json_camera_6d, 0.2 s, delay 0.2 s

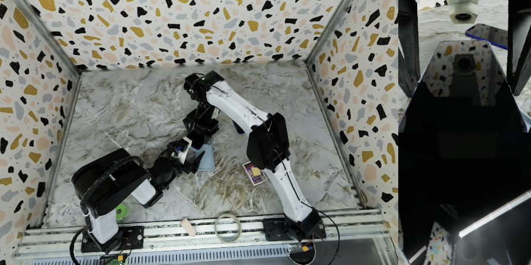R -5 13 778, -20 69 69, 81 51 -28, 74. L -26 57 787, 57 -59 56, 81 52 -28, 88. Camera 775, -1 -45 -89
{"right": {"position": [-0.005, 0.013, 0.778], "rotation": [0.552, -0.503, 0.665, 0.810, 0.514, -0.283], "gripper": 0.074}, "left": {"position": [-0.026, 0.057, 0.787], "rotation": [0.127, -0.616, -0.777, 0.809, 0.518, -0.279], "gripper": 0.088}}

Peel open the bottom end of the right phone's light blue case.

{"right": {"position": [-0.003, 0.015, 0.779], "rotation": [0.549, -0.508, 0.664, 0.813, 0.507, -0.285], "gripper": 0.034}, "left": {"position": [-0.023, 0.043, 0.770], "rotation": [0.296, -0.760, -0.579, 0.808, 0.523, -0.273], "gripper": 0.089}}
